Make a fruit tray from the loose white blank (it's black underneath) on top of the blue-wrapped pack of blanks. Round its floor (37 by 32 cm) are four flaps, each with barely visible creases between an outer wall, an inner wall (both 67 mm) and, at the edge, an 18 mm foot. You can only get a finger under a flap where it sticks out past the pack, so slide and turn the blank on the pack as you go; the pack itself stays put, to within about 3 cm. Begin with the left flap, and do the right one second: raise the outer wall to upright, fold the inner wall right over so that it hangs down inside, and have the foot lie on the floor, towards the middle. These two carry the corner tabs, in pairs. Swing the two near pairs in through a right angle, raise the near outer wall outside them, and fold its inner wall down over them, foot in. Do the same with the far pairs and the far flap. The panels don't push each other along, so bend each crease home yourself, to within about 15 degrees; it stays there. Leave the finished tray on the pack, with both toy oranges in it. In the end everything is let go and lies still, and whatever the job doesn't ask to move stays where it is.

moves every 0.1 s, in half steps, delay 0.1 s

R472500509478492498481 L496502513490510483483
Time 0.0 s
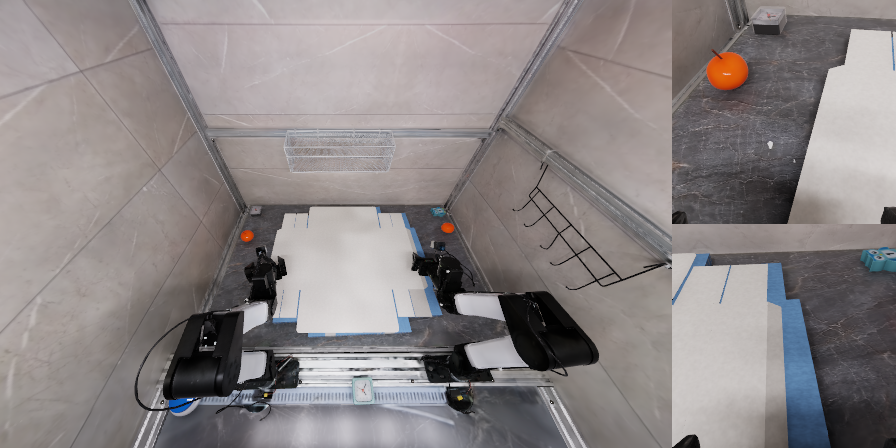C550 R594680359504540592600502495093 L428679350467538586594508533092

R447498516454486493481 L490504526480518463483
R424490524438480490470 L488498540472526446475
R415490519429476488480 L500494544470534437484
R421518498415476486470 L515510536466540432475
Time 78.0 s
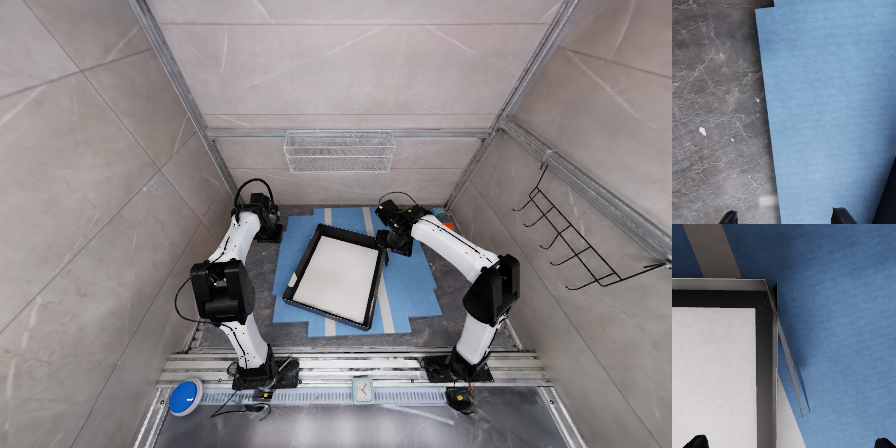C550 R553665355507597523595500470084 L431668367501595532600499501050

R500504500 L365490557535472508521
R500504500 L372506569533472508514
R500504500 L383532587529472506515
R498504499 L392552600527470506508
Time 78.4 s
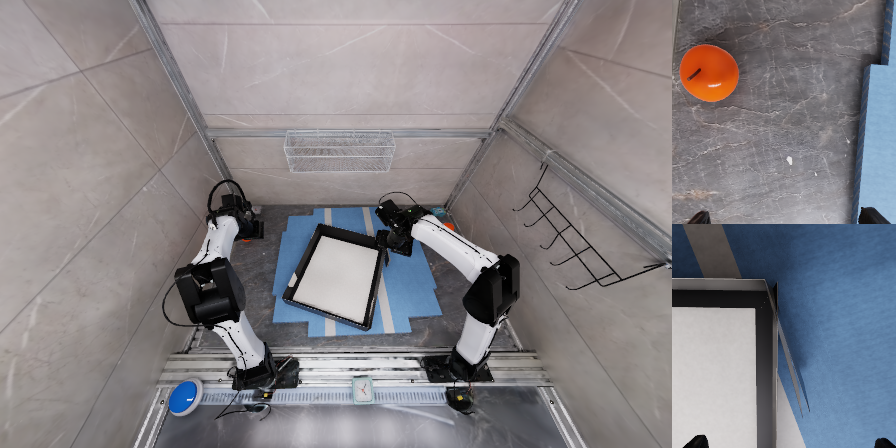C550 R553665355507597523595500470084 L409670374491589544598501519074

R498504499 L403544605529470506505
R498504499 L412526602531470507500
R500504500 L427500585529476508500
R498504499 L441490568524480509500
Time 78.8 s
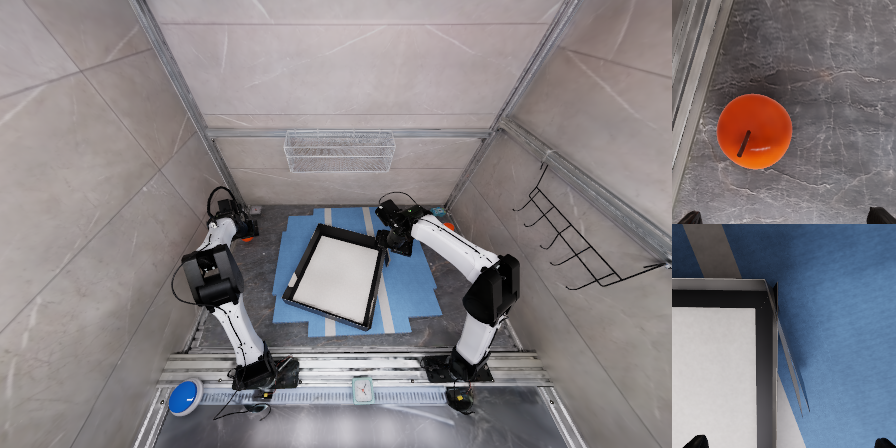C550 R553665355507597523595500470084 L397681387486585550595498532079

R498504499 L461484543518486509500
R498504499 L475482528512490508500
L484484518508494507500
L485488514507494506500
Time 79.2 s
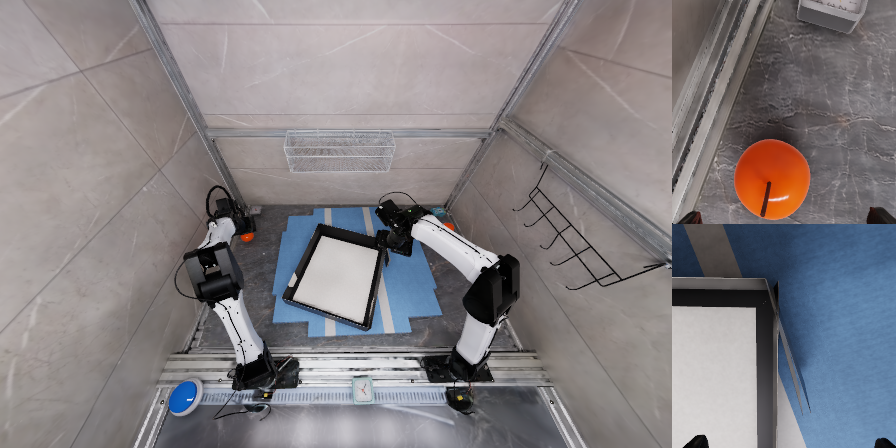C550 R553665355506597523595501470084 L394680390483583553593497535079

L485488514506496508500
L485488514506496508500
L488490511505498506500
L493494508
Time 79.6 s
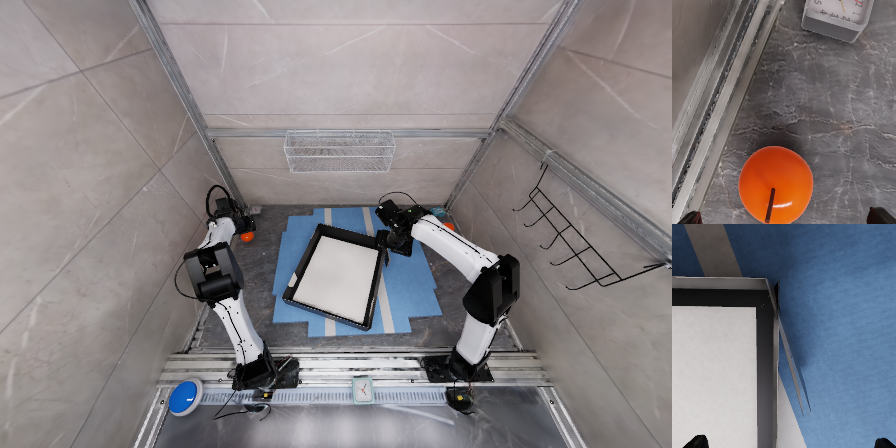C550 R553665355506597523596501470084 L393679392480581555593498537079

L496498505
hold
hold
hold
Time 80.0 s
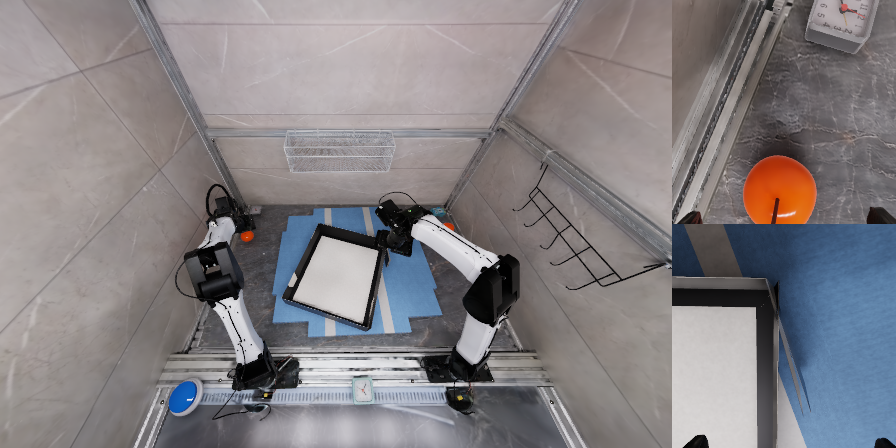C550 R553665355506597523596501470084 L392679392479581556593498537079

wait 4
R499540502
R497580503501502498500
R495612503499502496496
R490616512502502499495
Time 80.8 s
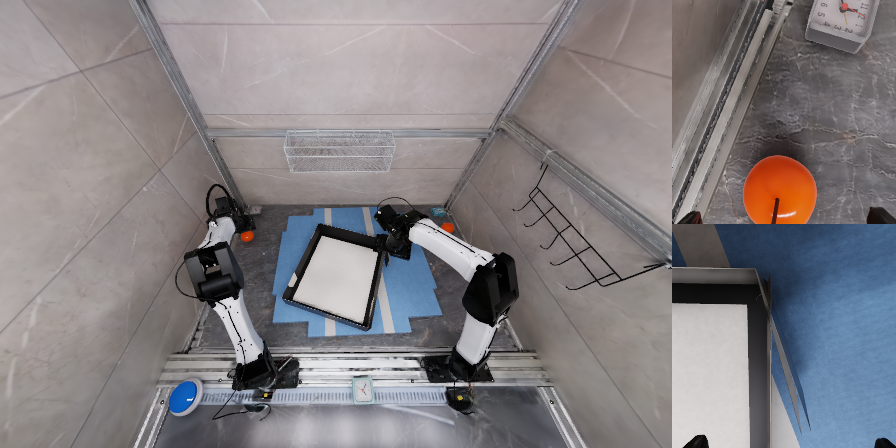C550 R554673353508598520596498470083 L392679392479581556593498537079

R484590520508502500494
R483566522512502503500
R481530522512502503479
R480508519510504503480
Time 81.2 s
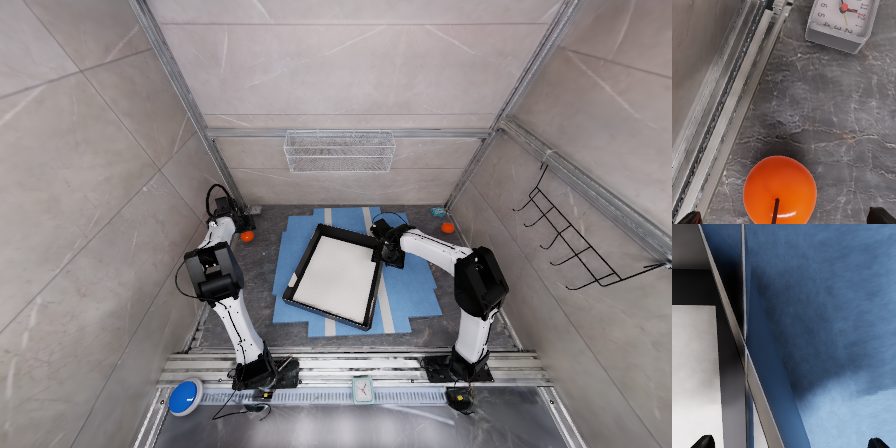C550 R553690354509598519596497471068 L392679392479581556593498537079

R482498513508504500470
R483494510506504500480
R482490511506504500470
R483486514506504500480
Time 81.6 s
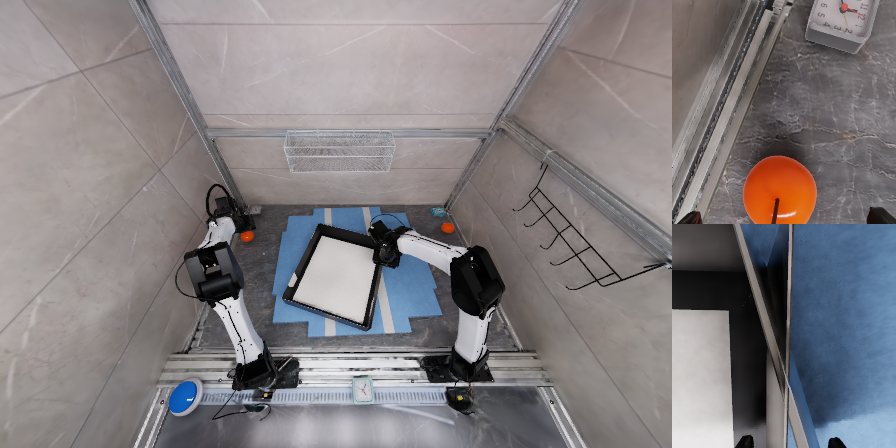C550 R551691354508598520596498471029 L392679392479581556593498537079

R488488513506504500471
R491488508504504499481
R496490505504504499495
R497490503
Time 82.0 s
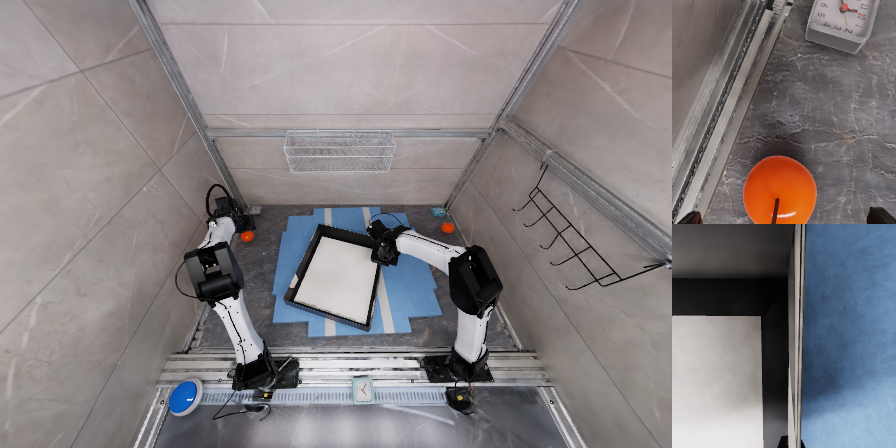C550 R550691356508597521596499471002 L392679392479581556593498537079

R497490503
R497490503
R497490503502502499521
R499492504502502499521
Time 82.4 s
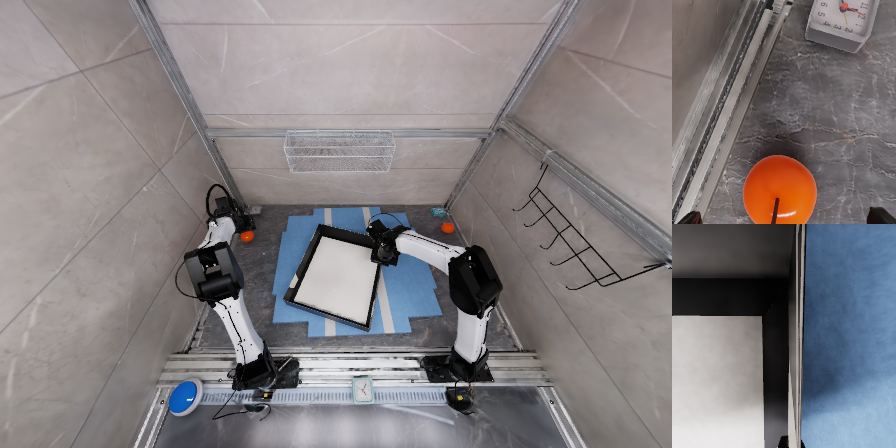C550 R550690356508597521595498470007 L392679392479581555593498537079

R499494504502502499515
hold
hold
hold
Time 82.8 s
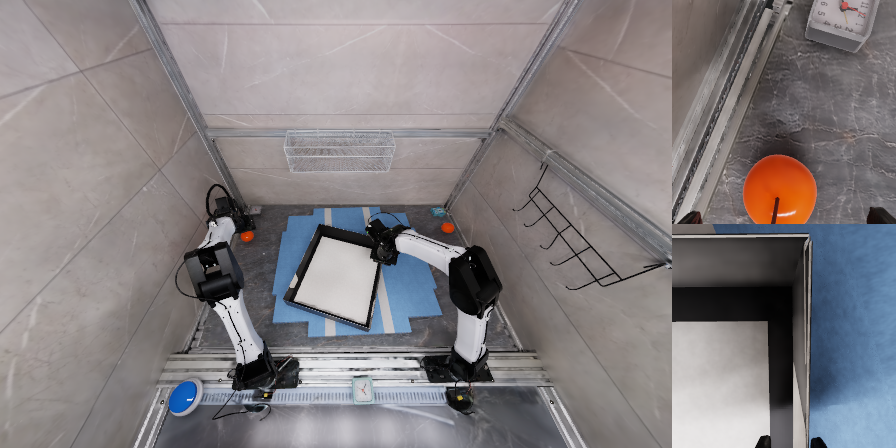C550 R549690356509597523595499469022 L392679392479581555593498537079

R502460507500500500512
R506420516500500500512
R507384525500500500506
R517376521
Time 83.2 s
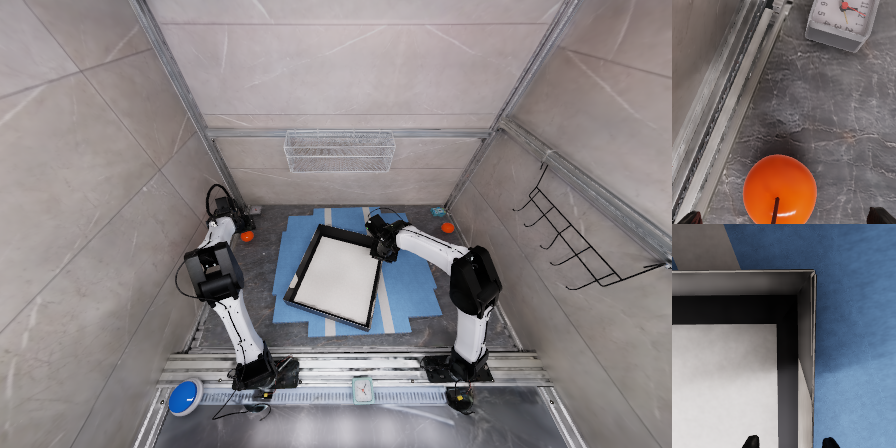C550 R548682359508597524595500469033 L392679392479581555593498537079

R572412525497498495500
R626452532495498490500
R669488535498498487500
R676484539507494490500
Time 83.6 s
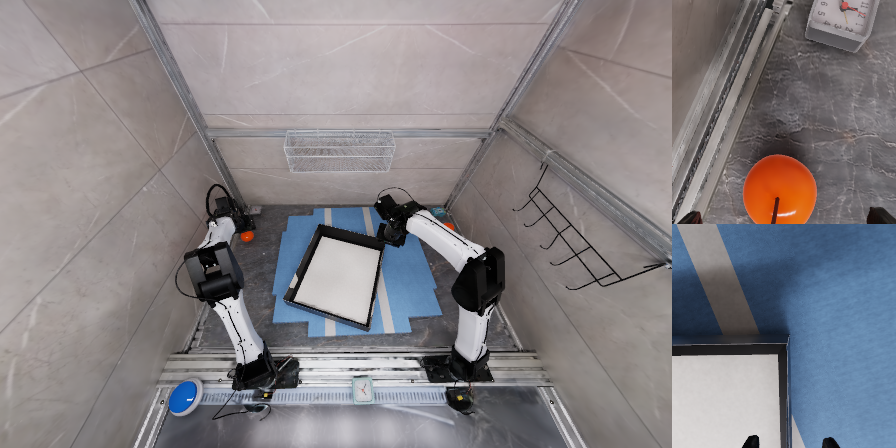C550 R561668367510596526594500465033 L392679392479581555593498537079

R665478533517490492507
R653468540527486493507
R651466546533484495516
R652470550533484495512
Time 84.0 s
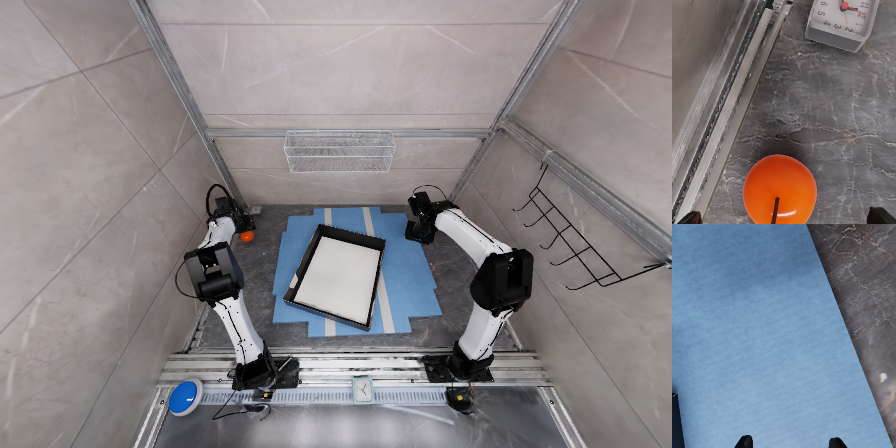C550 R589668371515594529593496464045 L392679392479581555593498537079

R649478560533484495518
R645482567533482495512
R632494584533482495518
R623510598533482495512
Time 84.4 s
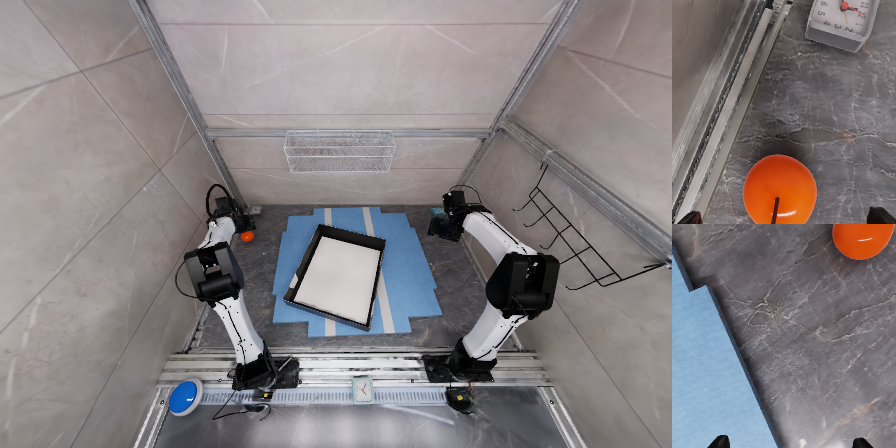C550 R615667378518590540593498463068 L392679392479581555593498537079

R609534619531482494511
R603542634531482494506
R589530632531484494500
R583516624533486493500
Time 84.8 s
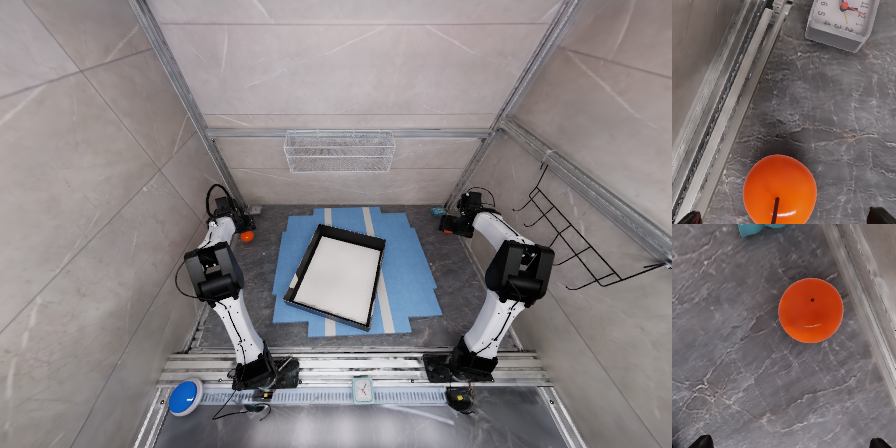C550 R633678394519586547594498465080 L392679392479581555593498537079

R561500597529488494500
R547492574526488495500
R526486547520490497500
R513482533515490498500
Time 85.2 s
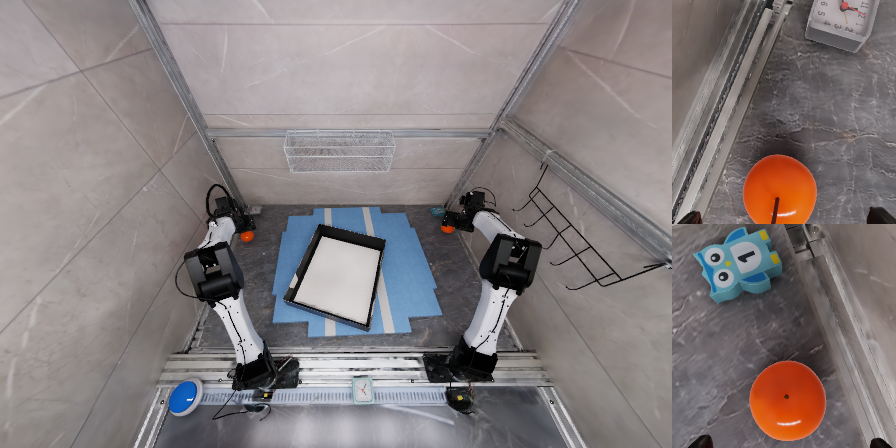C550 R641681404520582554594498467080 L392679392479581555593498537079

R508482523513492500500
R508484521513492500500
R508488517511494499500
R508490517510494501500
